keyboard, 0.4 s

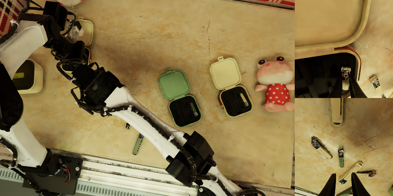R -103 683 103, 0 100 1, 90 0 44, 24. L -246 725 281, 26 97 -4, 96 -26 -7, 11. Camera 750, 0 98 18, 100 0 0

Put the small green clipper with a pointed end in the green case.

R> d2 f8 s1 L> x11
